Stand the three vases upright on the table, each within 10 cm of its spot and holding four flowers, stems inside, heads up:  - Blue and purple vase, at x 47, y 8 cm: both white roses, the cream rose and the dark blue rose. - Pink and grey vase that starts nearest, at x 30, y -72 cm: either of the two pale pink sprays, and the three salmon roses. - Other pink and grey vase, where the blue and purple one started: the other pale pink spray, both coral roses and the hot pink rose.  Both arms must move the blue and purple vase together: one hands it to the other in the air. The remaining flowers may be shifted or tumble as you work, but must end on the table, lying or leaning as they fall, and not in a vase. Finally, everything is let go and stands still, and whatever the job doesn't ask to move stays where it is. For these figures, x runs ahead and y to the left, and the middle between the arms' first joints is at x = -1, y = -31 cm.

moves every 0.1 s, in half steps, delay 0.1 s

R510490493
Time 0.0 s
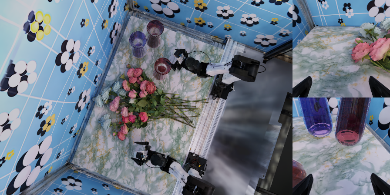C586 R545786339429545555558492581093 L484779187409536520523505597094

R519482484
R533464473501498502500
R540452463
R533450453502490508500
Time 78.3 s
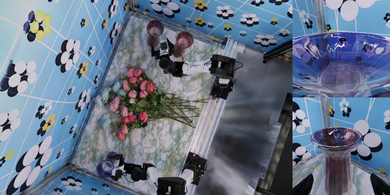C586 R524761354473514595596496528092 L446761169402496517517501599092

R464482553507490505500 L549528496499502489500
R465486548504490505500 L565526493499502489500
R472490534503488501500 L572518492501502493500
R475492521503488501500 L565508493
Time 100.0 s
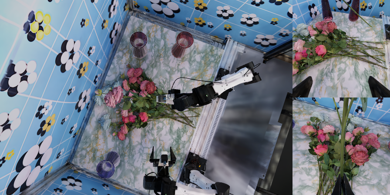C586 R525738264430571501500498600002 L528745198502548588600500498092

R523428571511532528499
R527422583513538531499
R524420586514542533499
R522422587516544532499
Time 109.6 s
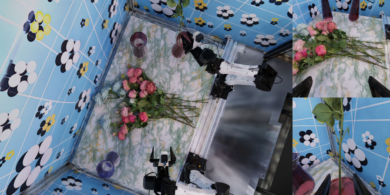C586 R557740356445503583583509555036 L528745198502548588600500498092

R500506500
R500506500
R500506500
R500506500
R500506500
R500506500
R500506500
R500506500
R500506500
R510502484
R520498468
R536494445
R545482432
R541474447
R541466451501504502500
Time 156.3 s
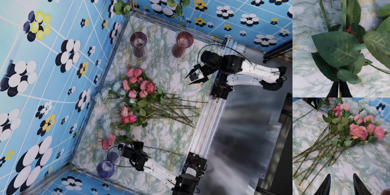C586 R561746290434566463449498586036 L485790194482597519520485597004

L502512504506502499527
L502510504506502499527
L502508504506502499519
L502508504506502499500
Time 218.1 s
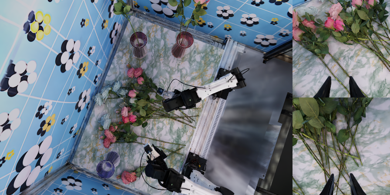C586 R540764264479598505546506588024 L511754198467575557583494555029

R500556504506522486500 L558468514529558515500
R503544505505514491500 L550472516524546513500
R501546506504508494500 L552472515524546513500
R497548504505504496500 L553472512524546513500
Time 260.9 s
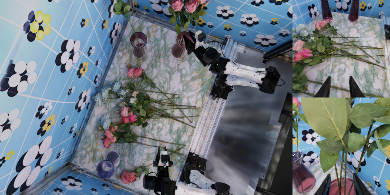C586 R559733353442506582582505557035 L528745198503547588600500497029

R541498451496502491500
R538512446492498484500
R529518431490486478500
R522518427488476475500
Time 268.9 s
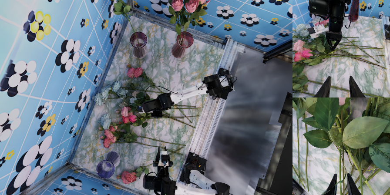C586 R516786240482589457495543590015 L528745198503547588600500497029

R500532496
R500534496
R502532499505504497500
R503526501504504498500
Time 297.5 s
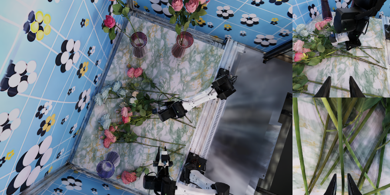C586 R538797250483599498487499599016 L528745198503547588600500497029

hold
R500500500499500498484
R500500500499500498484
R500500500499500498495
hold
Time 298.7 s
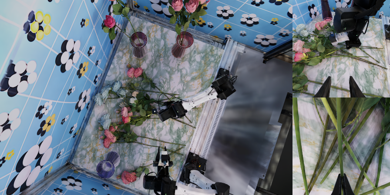C586 R538797250484599499486499599002 L528745198503547588600500497029

R495392503497500526498
R490370507495500536498
R489362514494500543498
R492366520497500544498
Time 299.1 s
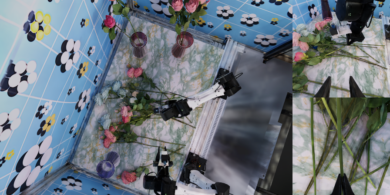C586 R538785251476597497487500599002 L528745198503547588600500497029

R496372524499500543498
R496376529499502545498
R498374532499502547498
R497370535498502550498
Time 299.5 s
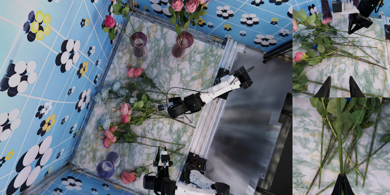C586 R538768255460591494487500599002 L528745198503547588600500497029

R493362537497500553498
R491376531497500548498
R488390530497502544498
R488426521498502532498
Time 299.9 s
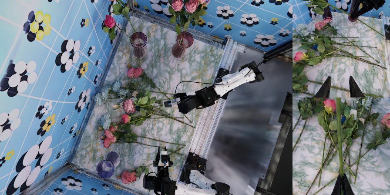C586 R539752259443582492485500599002 L528745198503547588600500497029

R488452512500502522498
R490468507500502518498
R491470504499504516498
R491470504499504516499
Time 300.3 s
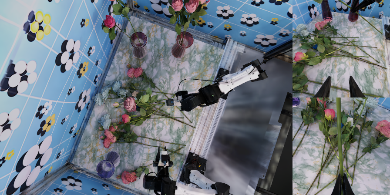C586 R538748261439579492485498599002 L528745198503547588600500497029

R490468503497504517498
R492470502496502515498
R496476500496502511498
R497484499499500507499
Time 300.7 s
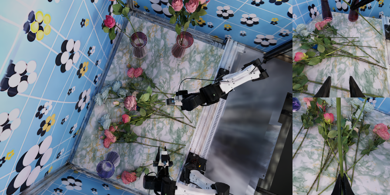C586 R537745261435575493487498599002 L528745198503547588600500497029

R497496499
hold
hold
R502504499
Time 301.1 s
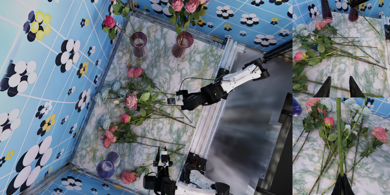C586 R537744261433574493487498599002 L528745198503547588600500497029

R502504499
R502504499
R502504499
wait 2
R493482517501504506498
R483462533503510512499
R470428557505516524499
R458396578507522537499
R451366591507524547499
R447350592509526551499
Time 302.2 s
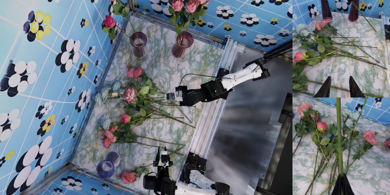C586 R533738270427569500494493600002 L528745198503547588600500497029

R445350593510526553499
R446354591511526550499
R447360592513524549499
R449356592511524550499
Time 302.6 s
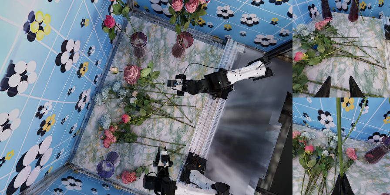C586 R525720285415551514510489599002 L528745198503547588600500497029

R446358591511524550499
R443362588513524549499
R442366586513524549499
R442368586512524548499
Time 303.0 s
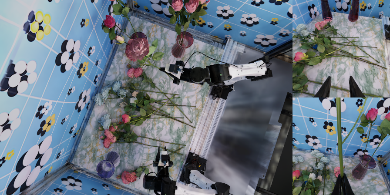C586 R518701300409529529526487596002 L528745198503547588600500497029

R444366587513524549499
R448362590513524549499
R453384583509518542499
R458404578508514534499
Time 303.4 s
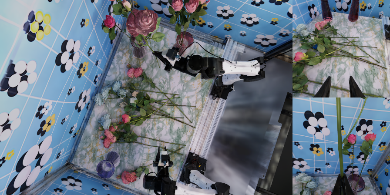C586 R510686313409511541539487591002 L528745198503547588600500497029

R463426567506510526499
R458450565504504518499
R455466567504498513499
R452478566502494508499
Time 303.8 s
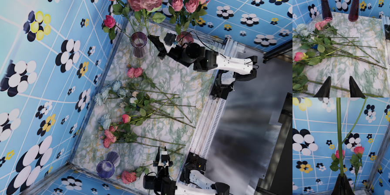C586 R505674328414497550550490586002 L528745198503547588600500497029

R450490567501492506499
R449494560500490504499
R452500552499490503499
R457508545498490501499
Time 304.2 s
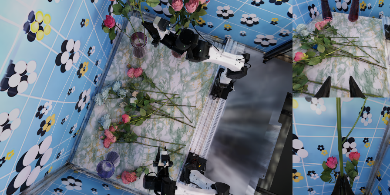C586 R499672341414494551552491585002 L528745198503547588600500497029

R463516534498490501499
R467520527497492499499
R471514523498492501499
R475506517497492504499
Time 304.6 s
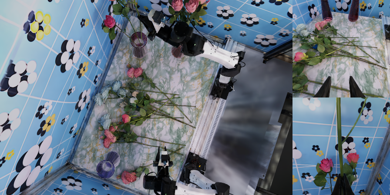C586 R494675348414494551551490586002 L528745198503547588600500497029

R478506515497494504499
R482502513498494505499
R482502513498494505499
R481502516498494505499
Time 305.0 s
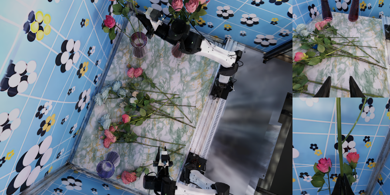C586 R493677350413495550550489586002 L528745198503547588600500497029

R481504516498494505499
R481502511498494505499
R484498508499496507499
R486492503497496508499
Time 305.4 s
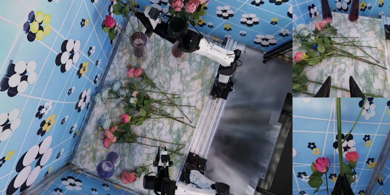C586 R492679352413496550550489586002 L528745198503547588600500497029

R487492502497496508499
R487492502498496505499
R487494502498496505499
R490496503498496505499
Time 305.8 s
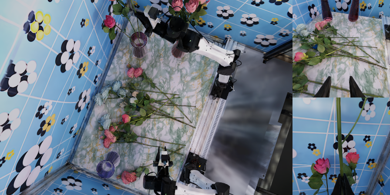C586 R491678352413495549550490586002 L528745198503547588600500497029

R496500500
R498498501
hold
hold
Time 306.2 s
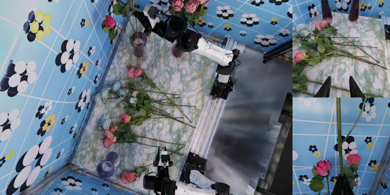C586 R490677352413493548548492587002 L528745198503547588600500497029

hold
hold
R502514499
R504526498
R503554496
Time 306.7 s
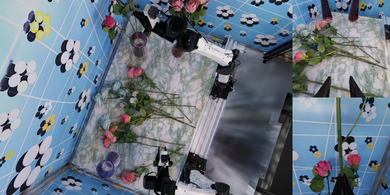C586 R490678353412493548548492587002 L528745198503547588600500497029

R509562496498500496499
R515548495498500501499
R518528496501500506499
R522494494502500513499
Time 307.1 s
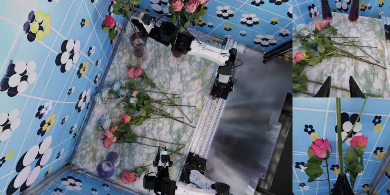C586 R486698354412503548547490588002 L528745198503547588600500497029

R519500498501500511499
R517512498500500509499
R516510497501500506499
R514526497498500501499
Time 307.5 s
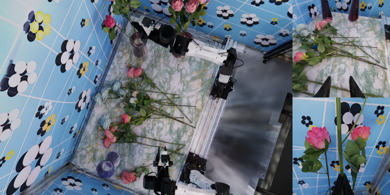C586 R486705354412503548547492588002 L528745198503547588600500497029

R513532496496500502499
R513528496
R512542497495500498499
R510544497495500498499
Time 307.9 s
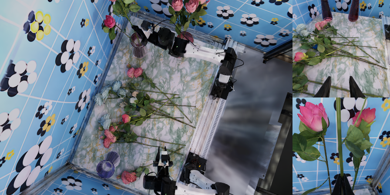C586 R486715355412507548547492588002 L528745198503547588600500497029

R510538497
R508554498496500495499
R504558500496500495499
R504554500496500495499
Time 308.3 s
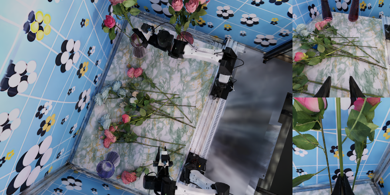C586 R486723354413511547547494588002 L528745198503547588600500497029

R503558501496500495499
R500558500496500495499
R500558500496500495499
R500546500
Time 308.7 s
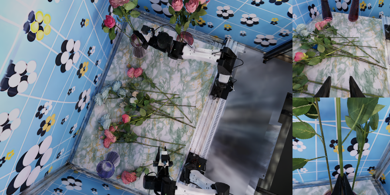C586 R487730355413513547547495588002 L528745198503547588600500497029

R502538499
R504530498
R504532498
R504534498
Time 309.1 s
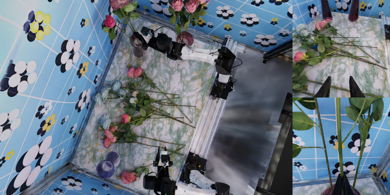C586 R486734355413513547547495588002 L528745198503547588600500497029

R502536499
R502536499
R504534498
R504528498
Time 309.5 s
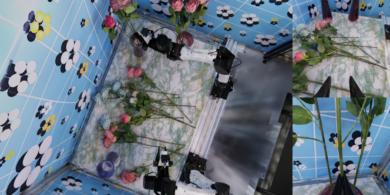C586 R486736355413513547547495588002 L528745198503547588600500497029

R504524498
R504518498500500496535
R504518498500500496535
R504520498500500496523
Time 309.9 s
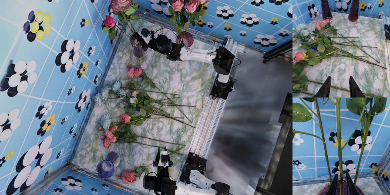C586 R486737355413513547547495588024 L528745198503547588600500497029

R504520498
R504520498
R504516498
R502510499
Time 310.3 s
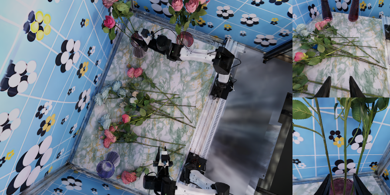C586 R487739355413513547547495588035 L528745198503547588600500497029

R502504499
hold
hold
R516496492 L502504508496494495500
R532494482 L502508517491488491500
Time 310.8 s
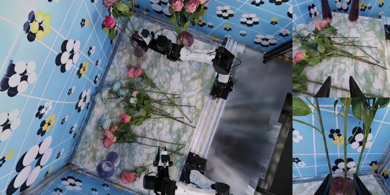C586 R487740354413514547547495588035 L528745198503547588600500497029

R557482470 L503514530484476486500
R574460460 L500520538478466482500
R558454469 L490516525481468485500
R553446459503498505500 L478516524481462485500
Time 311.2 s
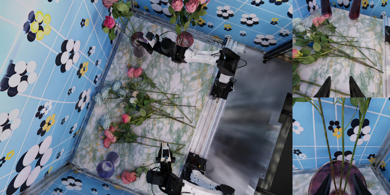C586 R495744351413518547546495588035 L532746204501553585600493503029

R555448449501496502500 L472522525480458481500
R552462451 L481520525481464485500
R550466442498494496500 L480516523483464488500
R546474435497492493500 L477514520481462489500
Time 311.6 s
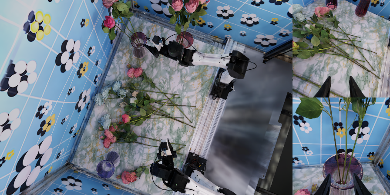C586 R502739345412518544544495590035 L531749209497561580597483517029

R549488427494490487500 L477516522482462491500
R548490421492488484500 L478514524482462491500
R549492418491488482500 L475512526482460491500
R551498417490488480500 L473510527482460491500
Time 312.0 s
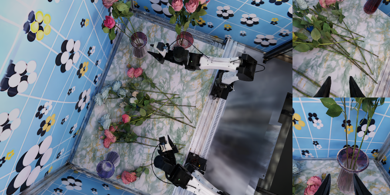C586 R508738333410524538537494593035 L532752213493569572593478531029

R553506417490486478500 L470504530483460493500
R556510417487488477500 L467496532484458494500
R556512419487488477500 L469494533487460495500
R561512419489486477500 L471498532484458494500
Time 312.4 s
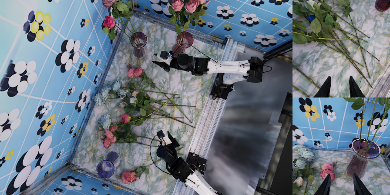C586 R514738319410533528528494596035 L533755218490577563585474545029

R567514423490482476500 L474502533482456491500
R562512439492484479500 L476502527483460493500
R570512448494478478500 L479504530482458491495
R577516452495468480500 L482508531479454488495
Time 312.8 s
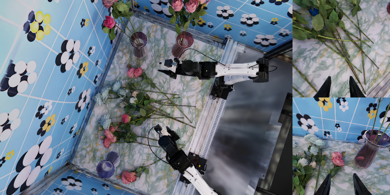C586 R522739308412543519519495598035 L532757224487583554576473560029

R588518453497460479500 L483510539476452487500
R594516450499452480500 L484512541475448485500
R595516454501448479500 L486514536474448484500
R596518451503446479500 L488514535472448484500
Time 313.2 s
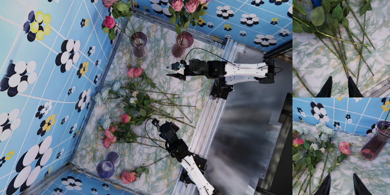C586 R533741303414550503501496600035 L532759232489590542561473575026

R596522447502444477500 L487522528475452485500
R594524446500444478500 L489528523477458489500
R575520453500456482500 L490524507481468494500
R568514456499460485500 L487526504487478500500
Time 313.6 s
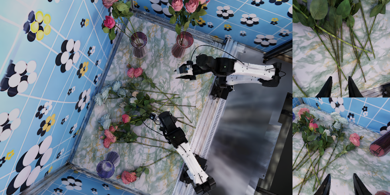C586 R545743298420558485478495598035 L531764238492595529543477587026

R560508460498464487500 L485526505493484503500
R558504468499468489500 L484528508495490507500
R552498470499472494500 L485530510496492506500
R542490473498478496500 L484528508497494508500
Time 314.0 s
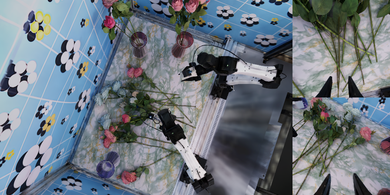C586 R551747295427563475465497594035 L531766239493596525537479591026

R537486475499480498500 L485528505495494509500
R534486479499482498500 L485528505495496509500
R533484482497484499500 L485528505495496509500
R532480482498484501500 L485530505495496509500
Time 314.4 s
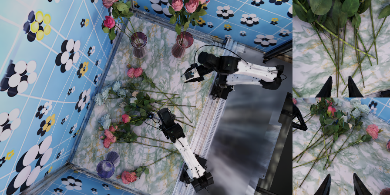C586 R556749293431566469457498590035 L530769240493596525536479591026

R531476481498484501500 L485530505497496508500
R526476481499486503500 L485526505497496508500
R523476482499490503500 L486520503497498508500
R518478487497492504500 L486516503496498506500
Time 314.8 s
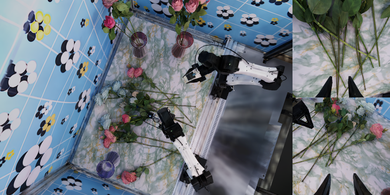C586 R558749292434567466452498588035 L530772240492596525535479591026

R514478489497494504500 L487514502495498507500
R513478489497494504500 L487514500495496507500
R512478488497496504500 L487512500495496507500
R511480490 L489508501497498508500
